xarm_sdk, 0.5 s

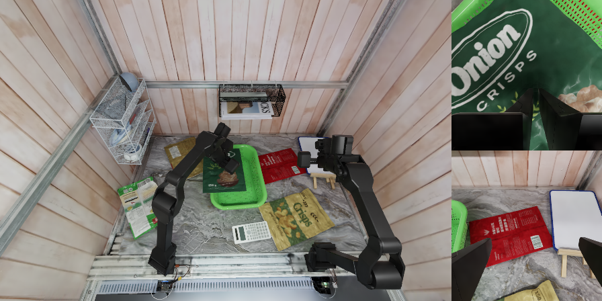R 347 -310 290, 76 -2 -65, -1 -100 1, 86. L 389 71 183, 25 -23 -94, -67 -74 0, 4. Camera -119 68 896, 64 -1 -77, -1 -100 0
right.set_servo_cartesian([347.3, -310.3, 289.9, 178.7, -49.6, 0.4])
right.set_gripper_position(849)
left.set_servo_cartesian([389.3, 70.5, 182.7, 179.7, -20.0, -42.1])
left.set_gripper_position(37)

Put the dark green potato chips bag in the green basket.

right.set_servo_cartesian([347.3, -310.4, 290.2, 178.7, -49.7, 0.4])
right.set_gripper_position(850)
left.set_servo_cartesian([399.7, 3.1, 148.6, 180.2, -20.4, -40.7])
left.set_gripper_position(0)
